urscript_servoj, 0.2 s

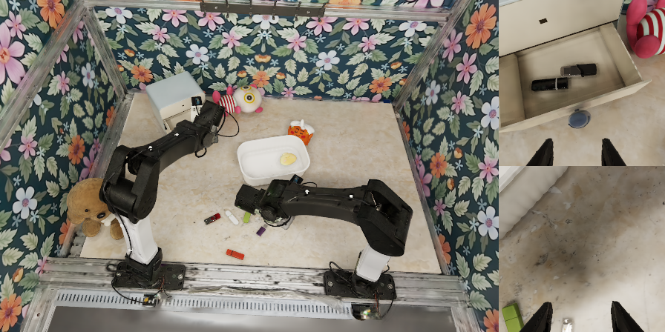R joints 66 98 66 -57 29 99, 200 -72 73, 43 -22 -88, -53 -84 -5, 48. L joints -22 103 73 -25 -29 -28, 449 208 129, 65 25 -71, 27 -96 -10, 41. Camera -197 30 944, 54 0 -84, 4 -100 2
servoj([1.1442, 1.7150, 1.1466, -0.9963, 0.5106, 1.7291]) # right
rq_move(121) # right
servoj([-0.3913, 1.7899, 1.2744, -0.4298, -0.4991, -0.4818]) # left
rq_move(142) # left

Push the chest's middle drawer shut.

servoj([1.2027, 1.8076, 1.2697, -1.1248, 0.3805, 1.8515]) # right
rq_move(132) # right
servoj([-0.4448, 1.8858, 1.1981, -0.2137, -0.7513, -0.7176]) # left
rq_move(128) # left
